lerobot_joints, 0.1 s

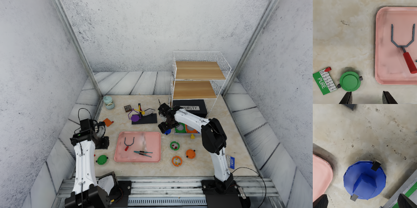R joints 40 122 100 -58 2 8, 355 -21 63, 15 9 -98, 51 -86 0, 87. L joints 22 59 56 -69 7 21, 197 364 157, 32 -1 -95, 0 -100 1, 37. Camera -135 56 890, 66 0 -75, -1 -100 0
{"right_j1.pos": 39.8, "right_j2.pos": 122.2, "right_j3.pos": 100.0, "right_j4.pos": -57.6, "right_j5.pos": 1.7, "right_j6.pos": 8.4, "right_grip.pos": 94, "left_j1.pos": 21.9, "left_j2.pos": 59.0, "left_j3.pos": 55.7, "left_j4.pos": -69.3, "left_j5.pos": 7.1, "left_j6.pos": 20.6, "left_grip.pos": 39}

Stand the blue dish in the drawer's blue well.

{"right_j1.pos": 39.9, "right_j2.pos": 121.5, "right_j3.pos": 99.5, "right_j4.pos": -57.0, "right_j5.pos": 2.1, "right_j6.pos": 8.4, "right_grip.pos": 94, "left_j1.pos": 21.9, "left_j2.pos": 59.0, "left_j3.pos": 55.7, "left_j4.pos": -69.3, "left_j5.pos": 7.1, "left_j6.pos": 20.6, "left_grip.pos": 39}
